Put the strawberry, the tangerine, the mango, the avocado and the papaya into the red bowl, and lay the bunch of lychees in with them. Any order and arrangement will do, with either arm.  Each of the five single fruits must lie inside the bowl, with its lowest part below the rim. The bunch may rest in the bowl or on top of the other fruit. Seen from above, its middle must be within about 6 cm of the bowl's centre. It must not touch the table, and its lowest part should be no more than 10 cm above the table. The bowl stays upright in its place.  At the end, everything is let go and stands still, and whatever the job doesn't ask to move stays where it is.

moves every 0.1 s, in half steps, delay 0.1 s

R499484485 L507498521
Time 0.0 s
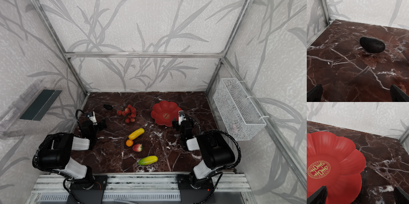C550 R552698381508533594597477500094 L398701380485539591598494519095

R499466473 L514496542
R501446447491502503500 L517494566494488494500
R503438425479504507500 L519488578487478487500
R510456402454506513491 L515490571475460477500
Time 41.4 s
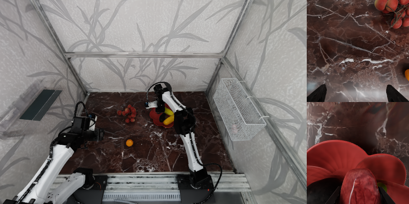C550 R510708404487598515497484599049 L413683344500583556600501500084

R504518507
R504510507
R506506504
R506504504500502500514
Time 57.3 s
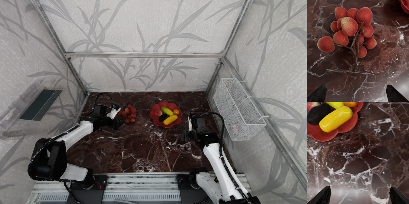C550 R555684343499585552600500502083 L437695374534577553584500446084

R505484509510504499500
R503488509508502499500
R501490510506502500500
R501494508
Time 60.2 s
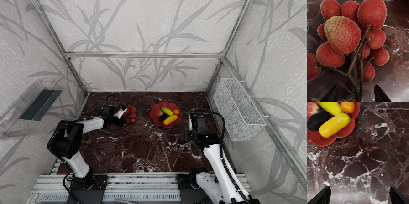C550 R556682344501583556600500499084 L443711385535578552583500444051

hold
L502502499500500500460
L502502499500500500460
L502502499500500500469
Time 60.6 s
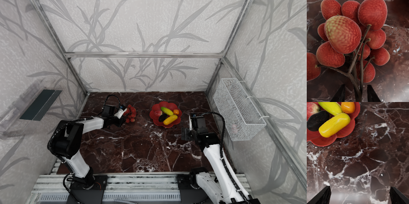C550 R556682344501583556600500499084 L443711385535578552583500444022

L500500500500500500488
L498500501500500500492
L498500501498500501494
L497500499500500500494
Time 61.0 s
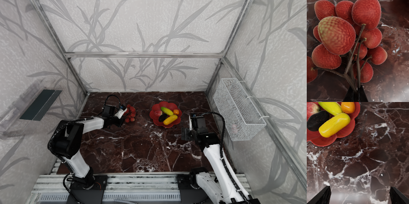C550 R556682344501583556600500499084 L444711385535578553583500444007

L500478494500500500495
L501458485
L521430480500504500494
L539408477
L579398484504508499494
L604406485502508499494
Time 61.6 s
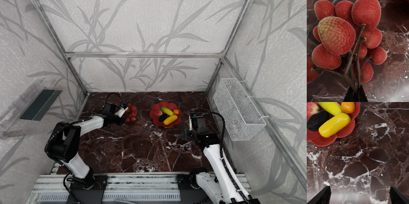C550 R556682344501583556600500499084 L448703384536578552582501442007

L621426485498508501494
L628444487494506502494
L628470494492504503494
L630488497491504505494
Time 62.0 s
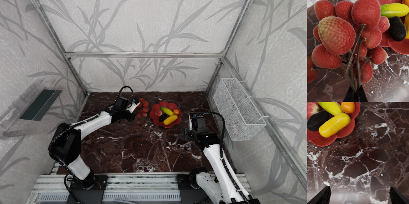C550 R556682344501583556600500499084 L472689383542575551576501435007

L628498498491502505494
L630496504495502504494
L626500505497502503494
L618508507497502503494
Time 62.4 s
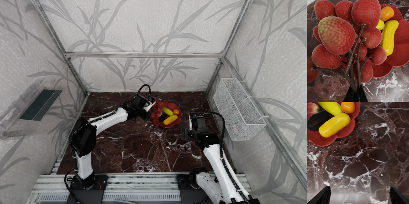C550 R556682344501583556600500499084 L497688383545577546572500430007

L597520506497502503494
L577530504
L545534502
L528532503
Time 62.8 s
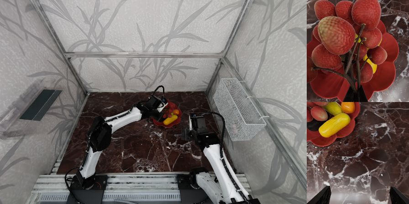C550 R556682344501583556600500499084 L516692384546577544569499428007

L510526505
L506520506
L504508507
L503502508
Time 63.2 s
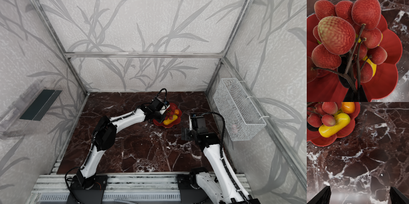C550 R556682344501583556600500499084 L518697384544579543570499429007

L500500506
L500502506
L499504504
L499502504
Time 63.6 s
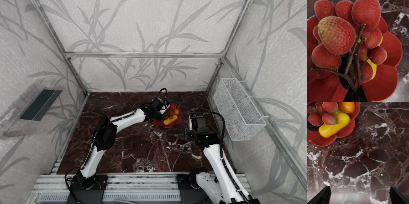C550 R556682344501583556600500499084 L518697384545578543570499429007

L499502503
L498504501
L498504501
L497506499
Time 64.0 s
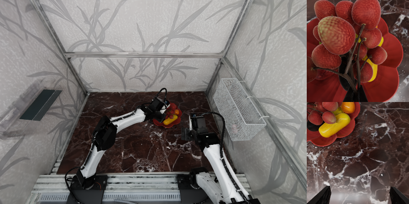C550 R556682344501583556600500499084 L518696385545577545571500429007

L497506497
L497506497
L499504498
hold
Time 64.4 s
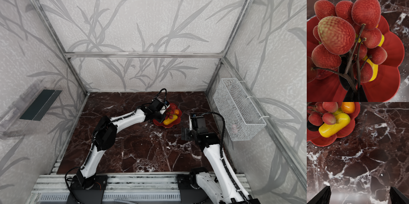C550 R556682344501583556600500499084 L518697385544578544571500429007

hold
hold
L500498500500500500526
L500498500500500500526
L500498500500500500518
